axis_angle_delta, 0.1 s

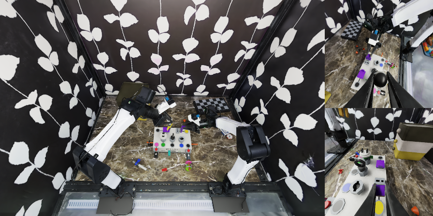R 333 -85 146, 1 95 -32, 100 1 4, 18. L 272 25 313, 9 -77 -63, -94 -28 20, 28. Camera -118 68 886, 63 -1 -77, 0 -100 1

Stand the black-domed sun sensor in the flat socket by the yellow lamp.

right position: -0.1 -1.2 -1.3; rotation: -0.28 0.75 -0.60 3.3; gripper: 1.5
left position: 3.0 -2.1 -2.5; rotation: 0.44 -0.22 0.87 10.6; gripper: 1.7
